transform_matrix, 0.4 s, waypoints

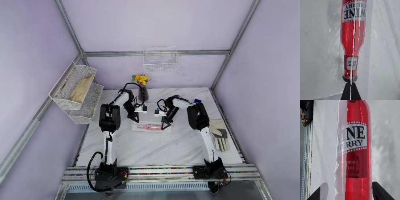R 303 -32 38, -55 55 -63, 74 -2 -67, 64. L 335 156 75, -40 -41 -82, -90 1 43, 3. Camera -146 61 888, 65 0 -76, -2 -100 -1
right matrix: 0.379 0.745 -0.549 0.303 0.837 -0.024 0.546 -0.032 0.394 -0.667 -0.633 0.038; gripper: 0.064
left matrix: 0.170 -0.902 -0.397 0.335 -0.911 0.010 -0.413 0.156 0.376 0.432 -0.820 0.075; gripper: 0.003

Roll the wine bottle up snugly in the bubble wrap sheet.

right matrix: 0.377 0.746 -0.549 0.303 0.841 -0.028 0.540 -0.033 0.388 -0.666 -0.638 0.036; gripper: 0.062
left matrix: 0.157 -0.916 -0.369 0.342 -0.904 0.018 -0.428 0.154 0.398 0.401 -0.825 0.073; gripper: 0.000
